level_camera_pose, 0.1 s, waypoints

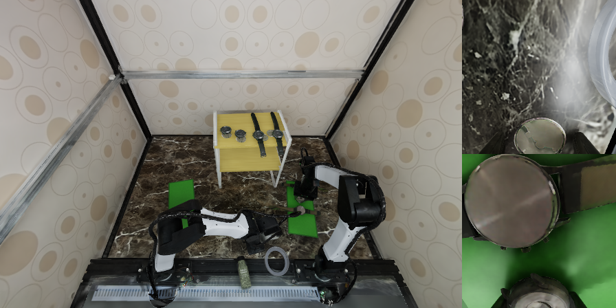R 352 856 431, 1 100 0, 95 -1 -32, 44. L 109 862 221, 20 98 3, 19 -1 -98, 54. Camera 876, 1 77 64, 100 -1 0
R588714358501600500595499468044 L527715305520598503519499402054

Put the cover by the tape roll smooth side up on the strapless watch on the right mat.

R588714358501600500595499468040 L526717305518598502519499402052
